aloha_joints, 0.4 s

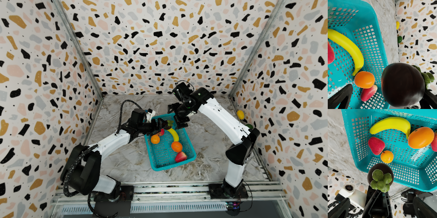R joints 40 108 119 -79 -12 108, 301 -10 255, 15 39 -91, -89 -35 -29, 92. L joints -25 83 49 -2 40 -49, 304 43 177, 28 -85 -45, -12 -50 86, 93. Camera -125 59 857, 64 -3 -76, -2 -100 2
[-0.438, 1.456, 0.855, -0.042, 0.702, -0.850, 1.00, 0.690, 1.881, 2.069, -1.377, -0.213, 1.877, 0.99]

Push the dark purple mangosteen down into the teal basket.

[-0.438, 1.456, 0.855, -0.046, 0.699, -0.850, 1.00, 0.721, 1.881, 1.854, -1.131, -0.201, 1.906, 0.99]
